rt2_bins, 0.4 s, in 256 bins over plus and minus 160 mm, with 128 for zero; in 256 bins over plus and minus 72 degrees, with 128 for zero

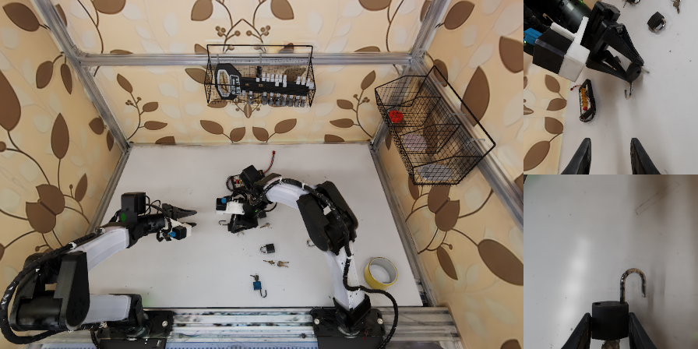R 291 38 60, -20 62 -76, 98 14 -14, 31. L 285 166 124, 38 -82 -44, -67 9 -74, 32. Camera -156 -61 892, 63 0 -78, -1 -100 -1

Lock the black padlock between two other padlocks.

0 129 128 128 134 126 132 255 130 113 123 128 128 126 168
